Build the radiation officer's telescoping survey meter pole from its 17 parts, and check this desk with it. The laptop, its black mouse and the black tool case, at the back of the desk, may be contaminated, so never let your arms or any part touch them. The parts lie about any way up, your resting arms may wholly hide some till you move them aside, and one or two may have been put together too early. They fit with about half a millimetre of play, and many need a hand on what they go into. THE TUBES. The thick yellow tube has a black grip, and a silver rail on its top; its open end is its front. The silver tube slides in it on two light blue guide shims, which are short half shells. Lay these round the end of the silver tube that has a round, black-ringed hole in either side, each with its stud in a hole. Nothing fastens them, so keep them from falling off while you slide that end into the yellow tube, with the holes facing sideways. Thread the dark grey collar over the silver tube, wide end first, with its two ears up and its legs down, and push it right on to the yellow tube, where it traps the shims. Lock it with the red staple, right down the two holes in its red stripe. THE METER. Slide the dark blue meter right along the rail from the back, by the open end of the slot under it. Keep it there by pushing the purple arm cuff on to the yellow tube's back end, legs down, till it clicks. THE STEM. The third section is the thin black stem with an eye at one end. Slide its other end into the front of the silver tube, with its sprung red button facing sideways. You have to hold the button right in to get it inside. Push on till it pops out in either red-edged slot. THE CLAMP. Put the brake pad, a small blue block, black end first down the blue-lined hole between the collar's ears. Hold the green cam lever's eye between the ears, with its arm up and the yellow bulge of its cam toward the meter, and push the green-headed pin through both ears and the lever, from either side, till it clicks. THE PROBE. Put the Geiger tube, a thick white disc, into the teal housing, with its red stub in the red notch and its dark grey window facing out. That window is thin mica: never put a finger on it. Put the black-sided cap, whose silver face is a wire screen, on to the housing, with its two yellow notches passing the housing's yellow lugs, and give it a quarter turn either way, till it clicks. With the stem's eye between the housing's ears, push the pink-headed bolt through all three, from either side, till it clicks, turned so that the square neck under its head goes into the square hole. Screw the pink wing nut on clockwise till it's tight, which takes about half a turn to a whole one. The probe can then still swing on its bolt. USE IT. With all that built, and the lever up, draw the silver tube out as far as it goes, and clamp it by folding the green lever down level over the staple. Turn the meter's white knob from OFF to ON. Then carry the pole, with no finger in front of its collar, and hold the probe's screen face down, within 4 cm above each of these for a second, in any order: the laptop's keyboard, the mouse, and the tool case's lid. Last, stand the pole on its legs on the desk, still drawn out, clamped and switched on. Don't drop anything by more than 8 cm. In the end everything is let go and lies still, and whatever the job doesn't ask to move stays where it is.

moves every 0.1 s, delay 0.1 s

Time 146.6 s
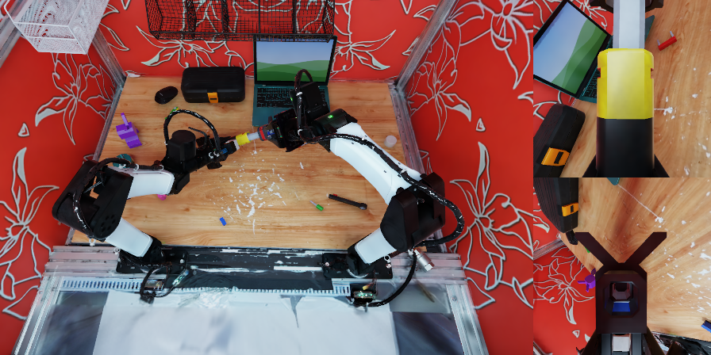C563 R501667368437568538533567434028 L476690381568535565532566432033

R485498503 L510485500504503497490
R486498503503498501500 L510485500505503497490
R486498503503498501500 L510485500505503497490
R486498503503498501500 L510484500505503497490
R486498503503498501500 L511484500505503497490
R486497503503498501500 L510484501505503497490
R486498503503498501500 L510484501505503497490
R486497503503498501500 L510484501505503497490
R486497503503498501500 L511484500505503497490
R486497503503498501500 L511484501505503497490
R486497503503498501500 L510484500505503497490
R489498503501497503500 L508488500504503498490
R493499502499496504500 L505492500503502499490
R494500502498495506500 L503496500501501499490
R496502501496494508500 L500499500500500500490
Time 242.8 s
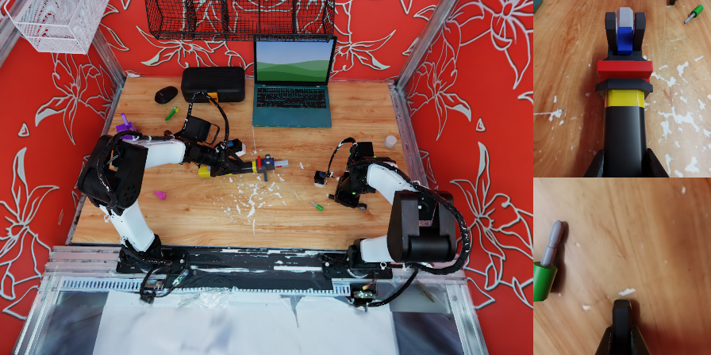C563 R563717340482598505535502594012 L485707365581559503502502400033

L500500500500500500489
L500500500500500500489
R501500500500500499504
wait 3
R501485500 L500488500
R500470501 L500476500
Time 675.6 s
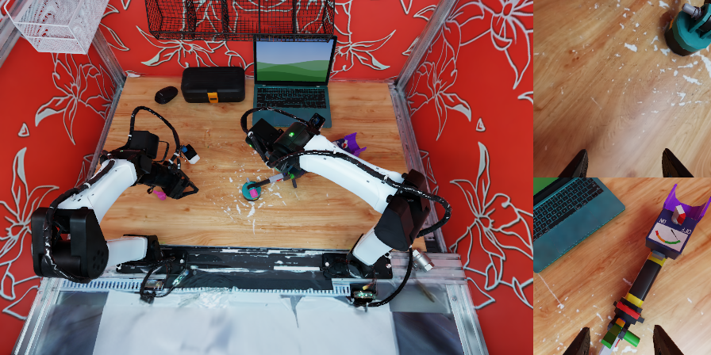C563 R528673357530577556577515438048 L445702345552584516561476424059

R525534508486523501500 L457496493487478522500
R523539508486522502500 L458495493487478522500
R521541507487522502500 L459496493487479521500
R515533503489516502500 L466497493489483517500
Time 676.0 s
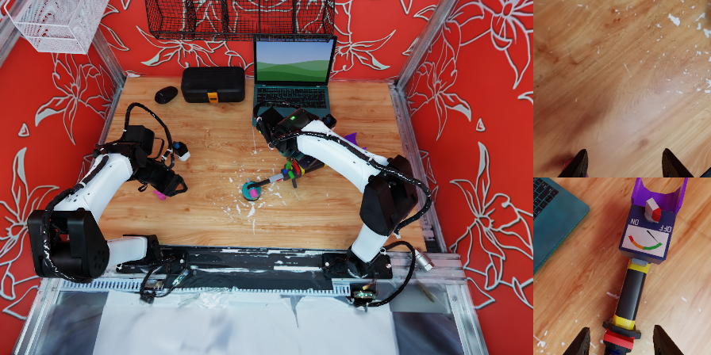C563 R536682362539583540559510420048 L435701344534593514577481439059

R511529503491514502500 L468497493490484516500
R508526503492512502500 L471497493491486515500
R509525503492512502500 L473495495492487514500
R508524502492511501500 L475495496494488513500
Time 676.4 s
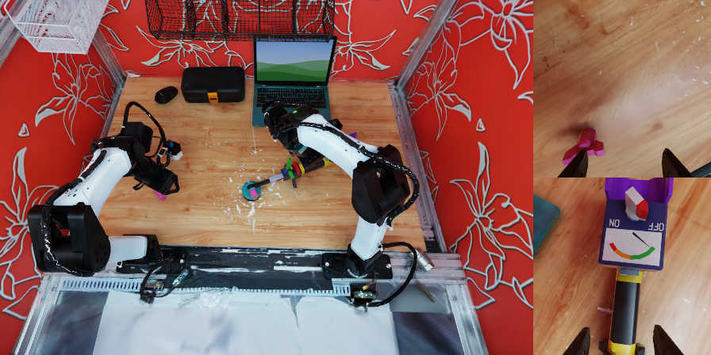C563 R540690364543586529546507412048 L428701343521597509585486450059

R506518500493508501500 L479495496495490511500
R502512498494505500500 L479495496495490511500
R500508496495503500500 L479494496495490510500
R500507495495502499500 L478494497495490511500
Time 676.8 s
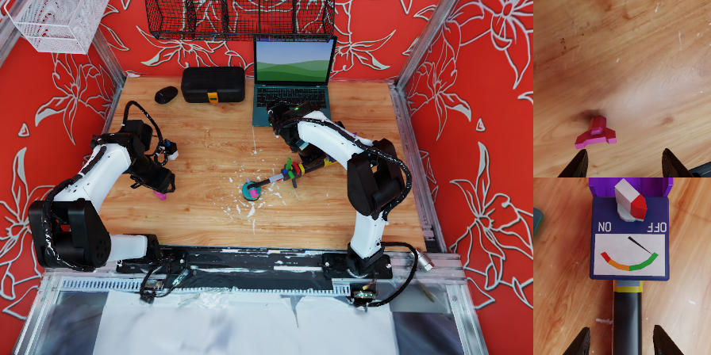C563 R542694366543587524539505408048 L424701343514599505589490456059

R501507494495501499500 L479494496496491511500
R501507494495501499500 L479494496495491511500
R501507494495501499500 L479494495495491510500
R501506494495500498500 L482494496496492509500
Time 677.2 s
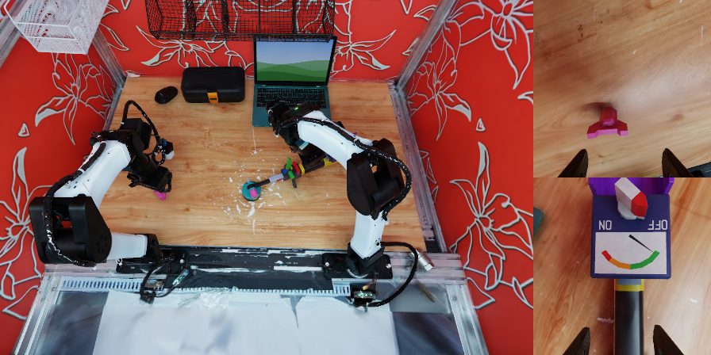C563 R541694366543588523538506408048 L421701342508600502592493462059

R502504495496500498500 L485494496498494508500
R502501496497500499500 L488494497498495507500
R501499497 L489494497499496506500
R501499499 L490494498499497505500
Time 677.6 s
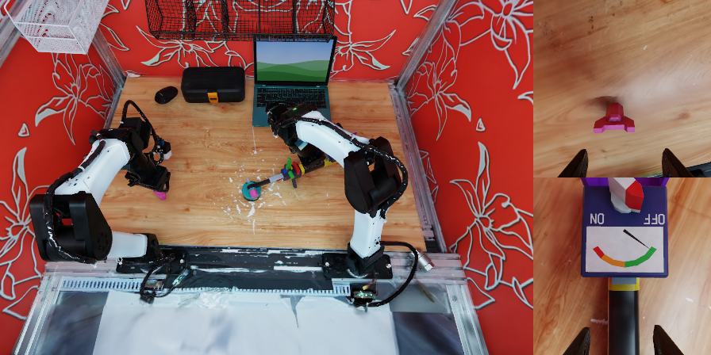C563 R542695365544588520538502408048 L419701342506600501594495465059

L490494498499497505500
L492495498499497504500
L494496498499498503500
L497498498
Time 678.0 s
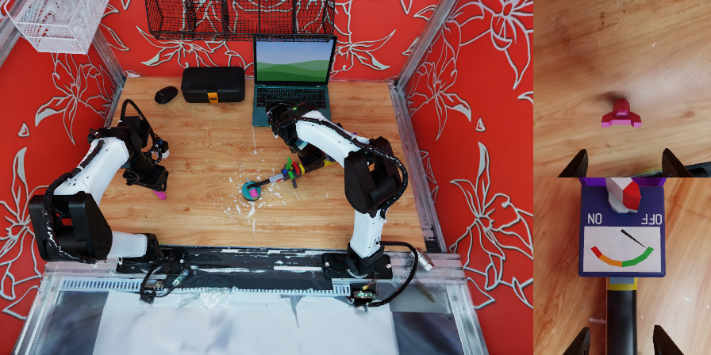C563 R542695364544588519538501408048 L417700342502600500594498467059

L498499499
hold
hold
hold
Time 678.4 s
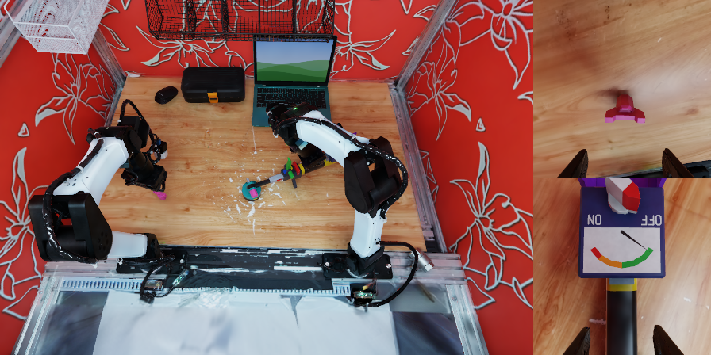C563 R542695365544588519538501407048 L416699341501600499595499468059

hold
R502510501 L501511501
R504518502500501500500 L501520501501502500500
R506525503 L501526501
R506523502 L501524500
R504522502 L501521503
R503519502 L501519504
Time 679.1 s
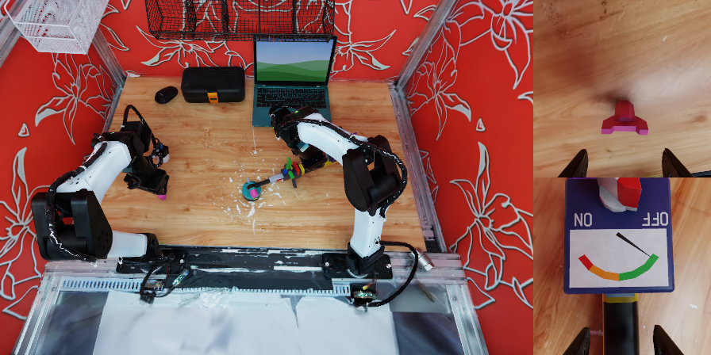C563 R544700365544588518536501407048 L416704341501600499595499468059

R503518502 L501518502
R503516501 L501517501
R503515501 L501516500
R503515500 L502516500
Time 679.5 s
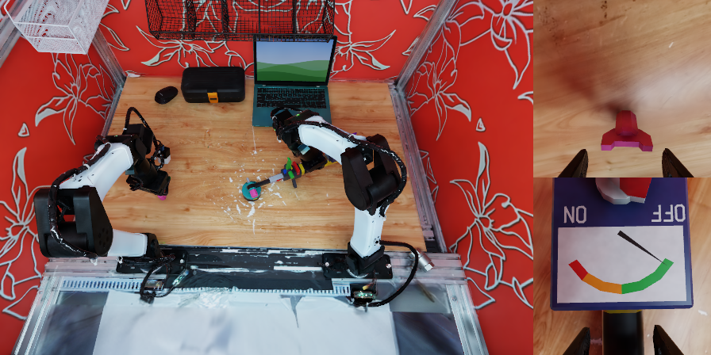C563 R545704366544588519536502407048 L416708342501600501595500468059

R504516500 L502516499
R504515500 L502515499
R503512500 L502513499
R501509499 L502510499
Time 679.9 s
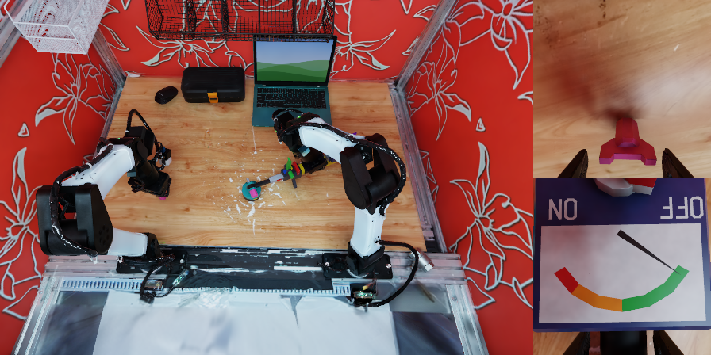C563 R545706366543588519536502407048 L416710342501600501595500468059

R501508498 L502508498
R502507498 L502508497
R501506498 L502508497
R500503499 L502508497
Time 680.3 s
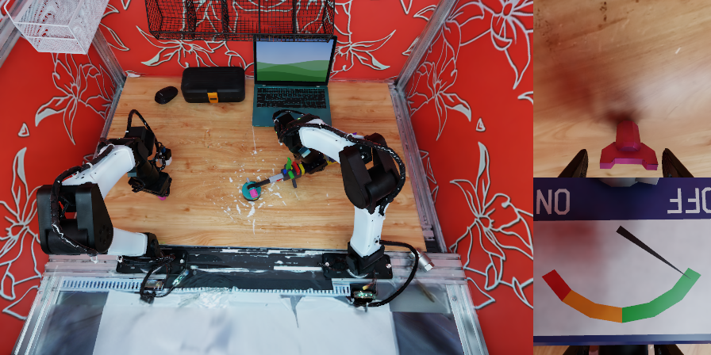C563 R546708366543588519537502407048 L416711342501600501595500468059

L501506497
L501504499
hold
hold
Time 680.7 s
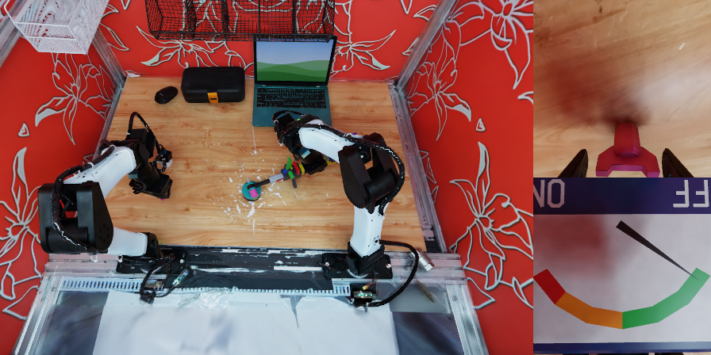C563 R546708366544588518537501407048 L416712342501600500595500468059

hold
hold
R500500500499500500473 L500500499499501500479
R500500500499500500473 L500500499499501500479
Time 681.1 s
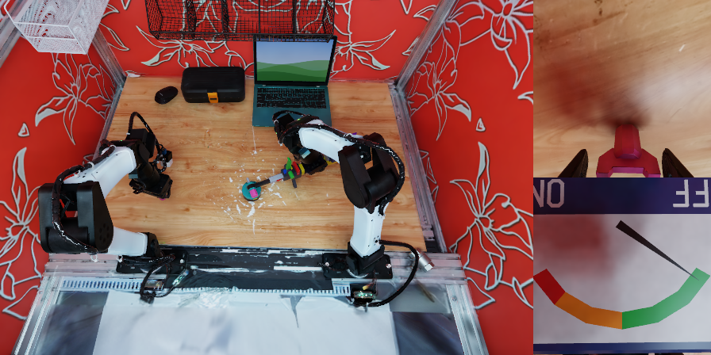C563 R546708366544588518537501407042 L416713342501600501594500467054

R500500500499500500485 L500500499499500500489
R500500500500500500489
R500500500500500500489
R500500500500500500489
L500499499500500500506
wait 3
R500491500 L502484499499499499500
R500483500 L504469499
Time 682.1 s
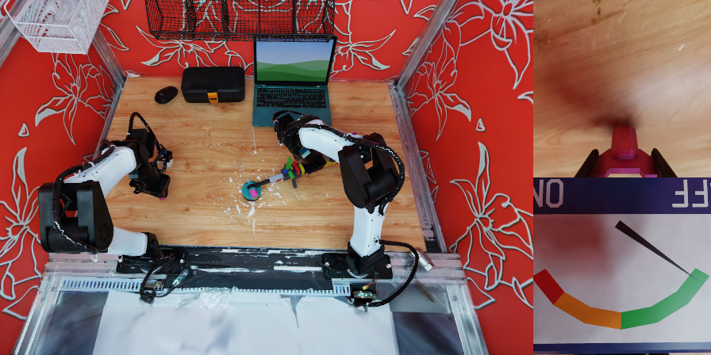C563 R546708366544588518537501407033 L416713342501600500594499467041

R500476501 L517463502495496496500
R500471502501499500490 L529463503493493493500
R501469503 L533473499491491492500
R502461508507495502490 L538480493486487490500
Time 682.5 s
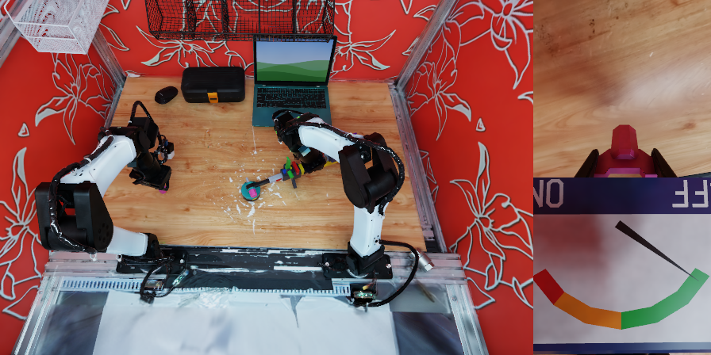C563 R545707365543589515537498407033 L421703344503600497594496467041

R503452513511492504490 L541482492484485489500
R503448516513491505490 L539483495486486489500
R503443520517489507490 L541481496487485488500
R503443522519487508490 L543480496486484488500
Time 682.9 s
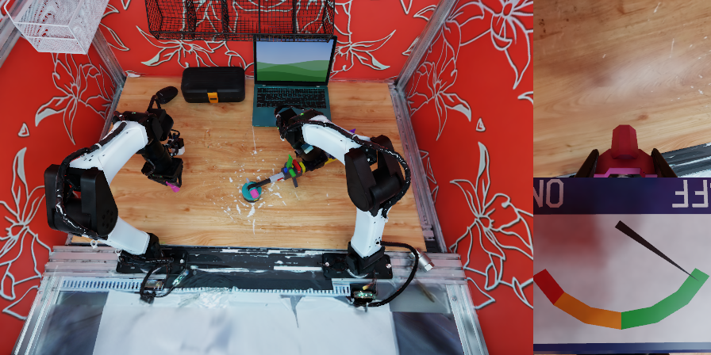C563 R545702366538591518544499410033 L432699343511598484596485477041

R502450522519488507490 L541481496487485489500
R502454522519487508490 L543480497486485489500
R500457524520486509490 L544479496484484488500
R499459524520487509490 L540480497485486489500
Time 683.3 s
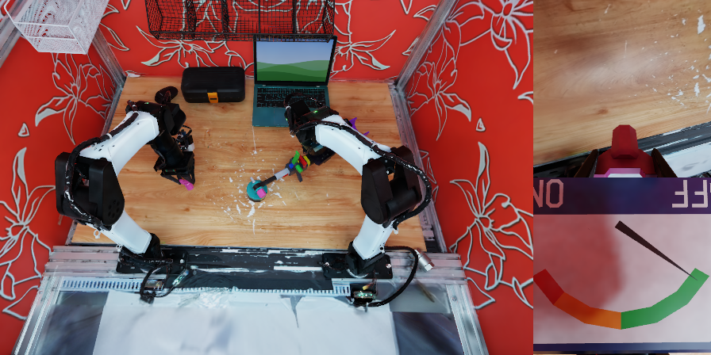C563 R546695368530591528554508416033 L444694343522594475596475490041

R497457528523487510490 L542479496485485488500
R494456532525486512490 L544478495484485488500
R494456532525487512490 L541478496485486489500
R493457534526486513490 L543477497484486488500
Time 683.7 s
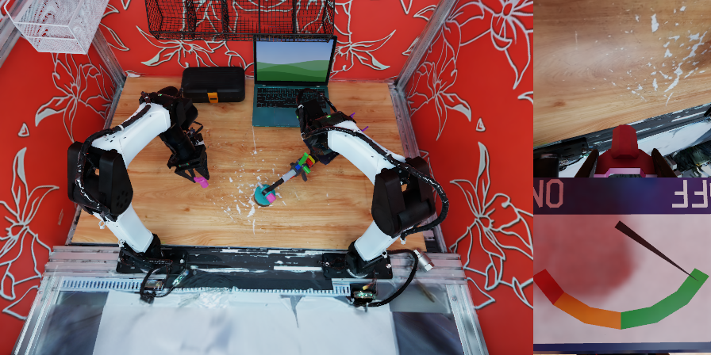C563 R548694369520591536563516424033 L457690343533588466594466504041

R491457537528486514490 L545477497483485488500
R490457537528487513490 L542478497484486489500
R488456539530486514490 L544477498484486488500
R487455542532485515490 L544475498483485487500
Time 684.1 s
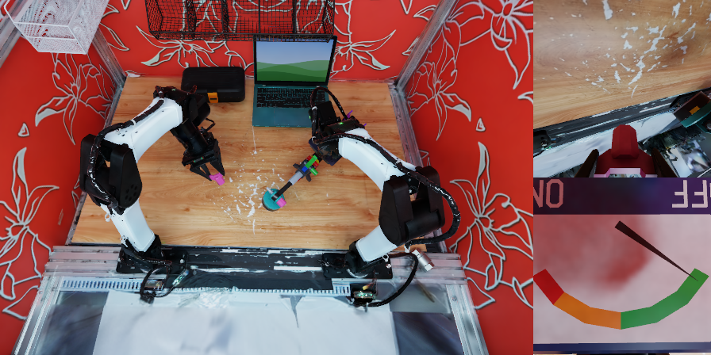C563 R549695371508590542570525433033 L469685342544580460590459518041

R487453542532486516490 L541476499484486488500
R487448540530490513490 L543475500483486488500
R485444539529493511490 L546475501483486487500
R484441537528496510490 L543476502484487488500
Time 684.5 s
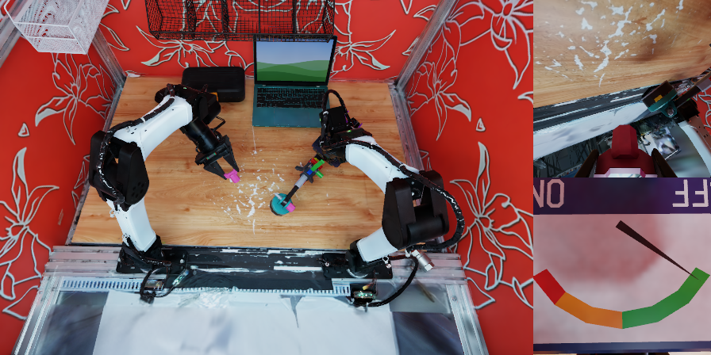C563 R550699373497589546574533442033 L481680342555570456583456533041

R486442535527498509490 L541478502486488488500
R489444532526499508490 L537480504488489489500
R489444531525499508490 L533482504490490489500
R490447530524499508490 L530484505491491490500
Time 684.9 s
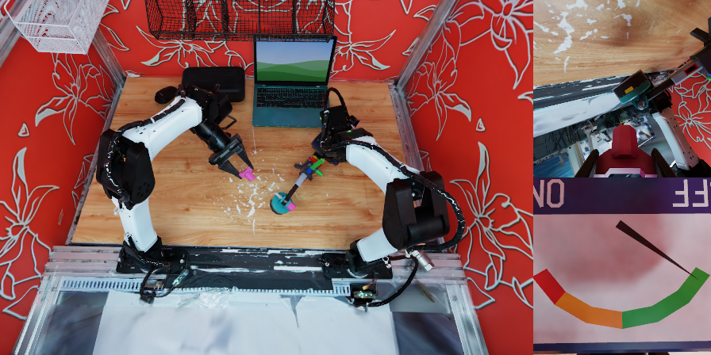C563 R548697375495587550575537445033 L492676341564561453576455546041

R491455528521499507490 L525485505492493491500
R492466525517500505490 L520490503494495493500
R494476522513500504490 L517493501496496494500
R495481518510500503490 L516496500497497495500
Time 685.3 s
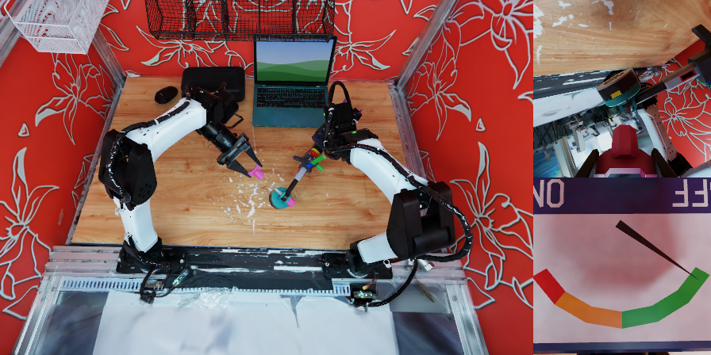C563 R547689378491580560574545450033 L498674341569556454572455553041

R496483515508500503490 L514498498497498495500
R497487512507500502490 L513498496497498495500
R498491509505500502490 L511497497498498495500
R499497504 L509494498498499496500
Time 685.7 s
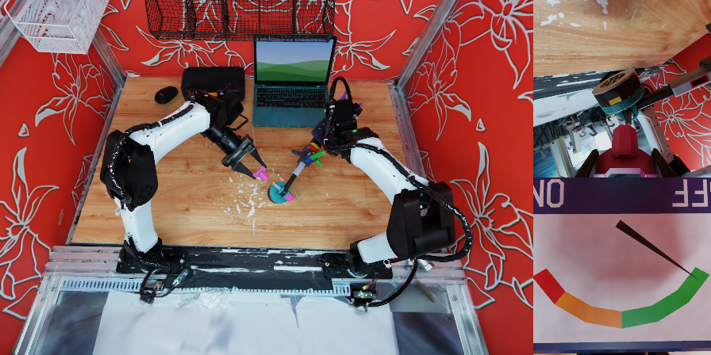C563 R546685382489575565573550454033 L501676340570555454571455554041

L507491499499499495500
L505490499499499495500
L505490500499499495500
R501502499 L505490499499499495500
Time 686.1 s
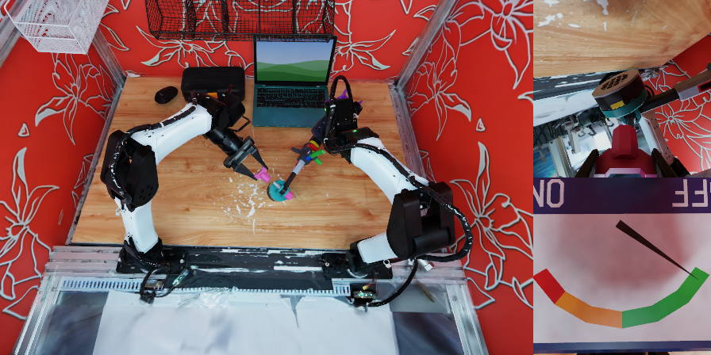C563 R546685383489574566573551455033 L501677340570555454571456555041

R501502499 L504490499499499496500
L502492498500500497500
L501494498
L500495499
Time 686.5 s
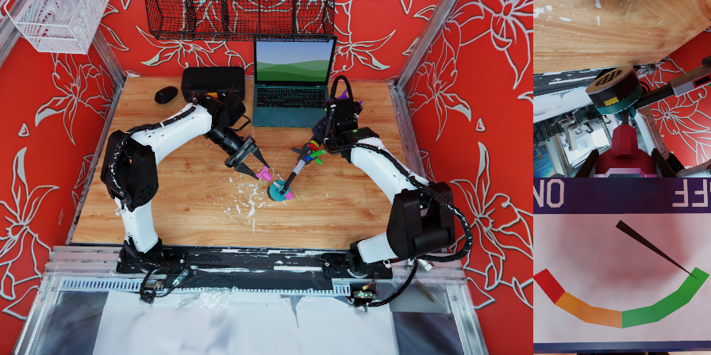C563 R546685383489574566573552454033 L503675340572552454569455556041

L500496499
L500498499
hold
hold
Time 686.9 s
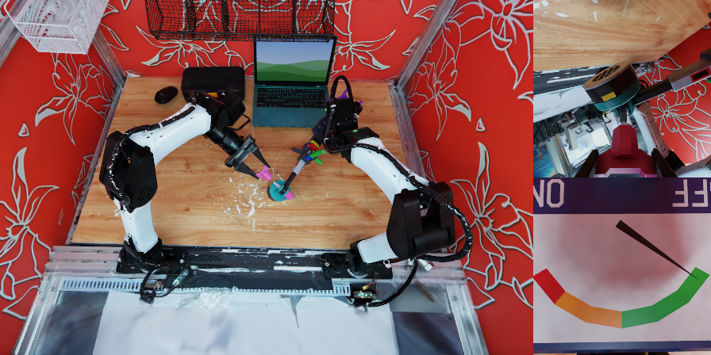C563 R546685383489574566573552454033 L503674340572551454569453556041

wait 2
L501503499499500499500
L503504498499500498500
L503505497
L505504497
L506503497
